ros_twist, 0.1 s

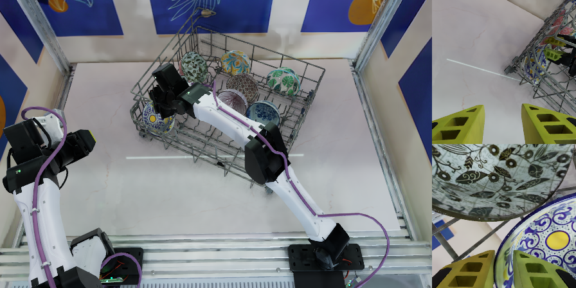R 469 193 138, 49 58 -65, -66 -25 -71, 13. L 266 343 235, 77 -16 -62, 14 -90 42, 29. Camera -179 -4 938, 52 0 -86, -2 -100 -1

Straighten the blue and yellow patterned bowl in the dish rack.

right_twist: {linear: {x: -0.021, y: -0.015, z: 0.023}, angular: {x: 0.21, y: -0.02, z: 0.14}}
right_gripper: {position: 0.008}
left_twist: {linear: {x: 0.000, y: 0.000, z: 0.000}, angular: {x: 0.00, y: 0.00, z: 0.00}}
left_gripper: {position: 0.029}
